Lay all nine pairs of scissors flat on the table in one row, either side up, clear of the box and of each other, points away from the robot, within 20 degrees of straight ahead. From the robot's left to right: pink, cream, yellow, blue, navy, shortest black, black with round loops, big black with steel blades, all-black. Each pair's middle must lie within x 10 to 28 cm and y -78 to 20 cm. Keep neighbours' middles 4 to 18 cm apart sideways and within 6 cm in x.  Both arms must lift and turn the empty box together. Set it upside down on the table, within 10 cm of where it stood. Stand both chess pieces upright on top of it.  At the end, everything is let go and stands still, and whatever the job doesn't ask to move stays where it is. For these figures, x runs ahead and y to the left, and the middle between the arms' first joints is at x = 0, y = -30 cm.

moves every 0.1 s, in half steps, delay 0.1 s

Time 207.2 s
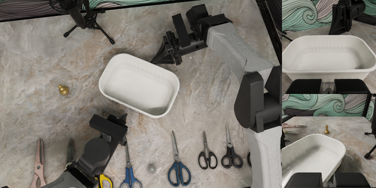C571 R509672340406527478478503598000 L490677298540527588591500459000

R500528500
R500524498
R500524498
R502526498
R502526498
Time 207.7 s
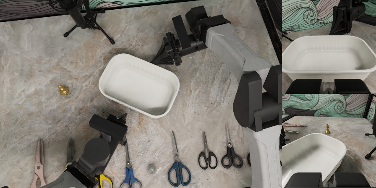C571 R509673340406525477477502597000 L489676298539527588591501459000

R502522498
R502514498
R502506500
R502504500
R504504501
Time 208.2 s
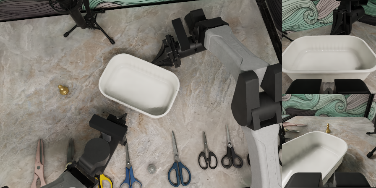C571 R508676340406524476476502597000 L489676298539527588591501459000

R504504501
R502504500
R502504498
hold
R501504496
hold
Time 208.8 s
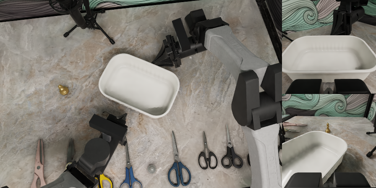C571 R509676340406524477476502597000 L489676298539527588591501459000

hold
hold
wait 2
R502498498 L508498517
R504500499498498500500 L513498536
R500498488 L515500540
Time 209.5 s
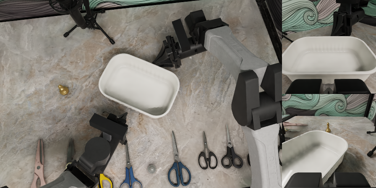C571 R509677339406524476476504597000 L490675300539526588592500460000

R492498487 L514514532
R488496480 L511520522496504503500
R486482468 L513518522496504503500
R480468467 L510516513496504503500
R474464466494494497500 L509512507496504501500
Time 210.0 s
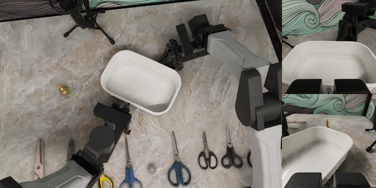C571 R512680340405524480479499598000 L492674306537525589592501461000

R471460464492494499500 L507508505496506501500
R468456466494494501500 L505504505496506501500
R473448460494496503500 L503496506496514499500
R473440458493496505500 L499486506498522500500
R478432453491500507500 L497478510500532498500
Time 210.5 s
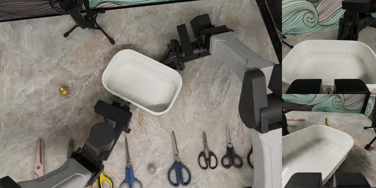C571 R513680340406528482481499598000 L492674307540527588591501459000

R480424453490502511500 L496468512504540497500
R483422449490502513500 L503466510507548495500
R484422452488502513500 L513462508507556495500
R486430452490504513500 L524462505509562493500
R488436454490504513500 L532460504511564491500
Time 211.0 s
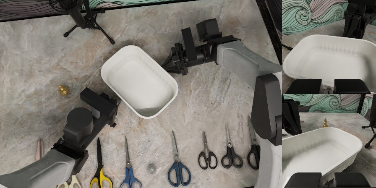C571 R515678336405527489488499599000 L485674311554530579583499444000

R488440452488504513500 L534468502511566491500
R486444452490504513500 L534482499507568491500
R484446452490502511500 L535494493505568493500
R485446450489502511500 L536496489503568492500
R481444461492496511500 L539494481503556492500
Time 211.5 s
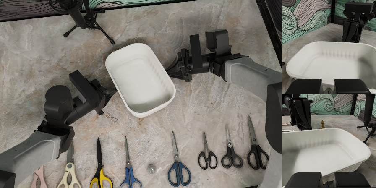C571 R518677332403525498498501600000 L482671317575526562564498423000

R481444463494496511500 L539492479505554493500
R478442467500496512500 L539494479503552492500
R478444465501496510500 L537496483503550494500
R478444465499496510500 L535498482503550492500
R478444467503496510500 L534498484503550492500
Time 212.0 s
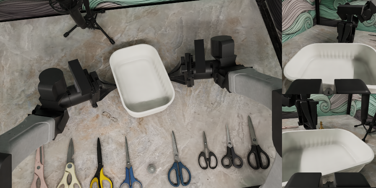C571 R520677329403523504505504600000 L482670320587524544546497411000

R476444469503494510500 L533500482503544492500
R475446473503492508500 L533500478505538493500
R475446478503490508500 L534500474503530492500
R474446482507490509500 L534502474501526494500
R474446484509488507500 L534504472499522494500
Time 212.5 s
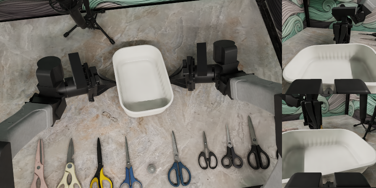C571 R520676326403522506508507599000 L482669321592522532533499406000

R474446484509488507500 L532506474499520494500
R474444486511488508500 L532508474497518496500
R473444488513488508500 L531508476497516496500
R474448486511488508500 L529508476497514496500
R474454484509486509500 L529508476497514496500
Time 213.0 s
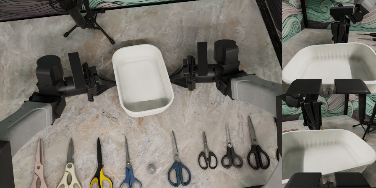C571 R520675327403522507509506599000 L482668321593521530530499405000

R474456482507486509500 L531508476497514496500
R472456482507486509500 L529508476497514496500
R472472482513486510500 L529518476500514498500
R472486482517486510500 L529528476504514499500
R473504478515486510500 L530538474508514499500
